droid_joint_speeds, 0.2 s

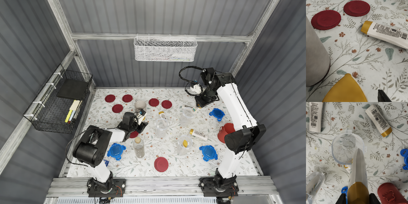R joints 13 107 122 -91 0 -16, 369 -218 259, 22 7 -97, 48 -88 5, 25. L joints -20 98 36 26 18 13, 372 113 62, 62 -56 -55, -68 -74 -1, 47. Camera -125 66 893, 63 -2 -78, -1 -100 1

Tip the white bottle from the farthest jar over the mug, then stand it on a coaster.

[0.00, 0.00, -0.01, 0.01, 0.01, -0.01, 0.86, 0.00, 0.02, 0.01, -0.08, 0.01, -0.01, 0.51]
